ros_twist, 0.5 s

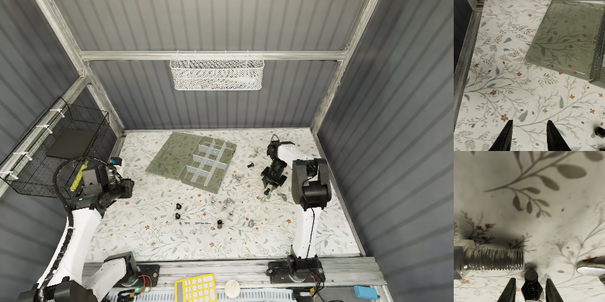R 342 -255 23, -18 13 -97, -61 -79 1, 30. L 294 342 169, 70 0 -72, 0 -100 0, 35. Camera -124 -50 874, 63 -1 -77, -2 -100 -1

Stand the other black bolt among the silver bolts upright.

right_twist: {linear: {x: -0.001, y: 0.000, z: -0.001}, angular: {x: 0.00, y: 0.00, z: 0.00}}
right_gripper: {position: 0.030}
left_twist: {linear: {x: 0.000, y: 0.000, z: 0.000}, angular: {x: 0.00, y: 0.00, z: 0.00}}
left_gripper: {position: 0.036}
